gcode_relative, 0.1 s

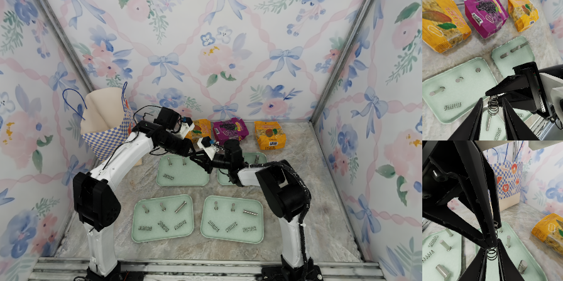R 422 28 156, 31 94 -12, 94 -32 -10, 17. L 426 38 188, 27 -48 -84, -49 -81 31, 32. Camera -103 -56 878, 64 1 -76, -3 -100 -3

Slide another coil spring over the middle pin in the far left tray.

T1 G91 G1 X0.9 Y-0.2 Z1.2 A0.1 B0.0 C-0.3 S0.0
T2 G91 G1 X0.0 Y0.0 Z0.0 A0.0 B0.0 C0.0 S28.8
